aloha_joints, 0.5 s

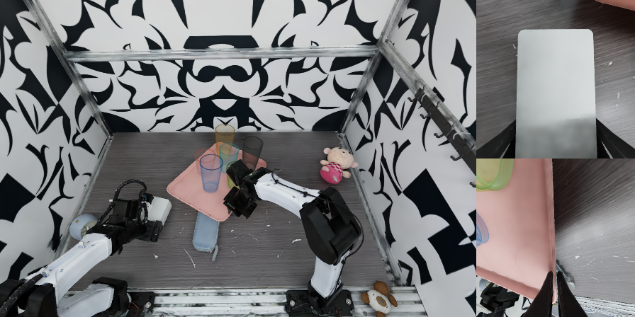R joints 38 103 72 -44 -16 73, 278 -36 74, 3 38 -93, -54 -77 -33, 4. L joints -10 62 24 -21 2 5, 247 260 38, 49 -11 -86, -25 -97 -2, 78. Camera -124 -57 883, 62 0 -78, -1 -100 0
[-0.169, 1.084, 0.418, -0.359, 0.032, 0.096, 0.86, 0.659, 1.802, 1.262, -0.767, -0.277, 1.266, 0.05]

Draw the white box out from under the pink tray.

[0.004, 0.993, 0.346, -0.432, 0.168, 0.311, 0.79, 0.659, 1.802, 1.262, -0.765, -0.277, 1.266, 0.00]
